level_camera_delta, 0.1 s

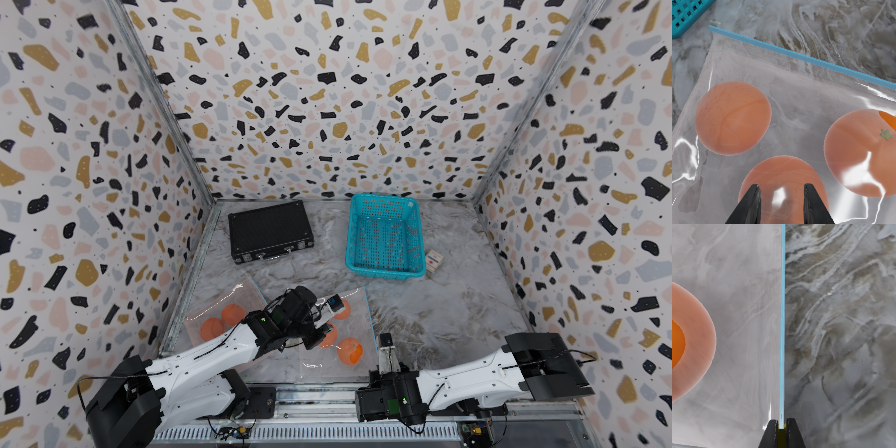R 144 842 182, -9 82 57, 99 1 13, 5. L -5 783 278, 60 74 29, 45 -2 -89, 23. Camera 882, 2 77 64, 100 -2 0

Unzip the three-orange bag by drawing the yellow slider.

R497499502501500503495 L490509503501498504499
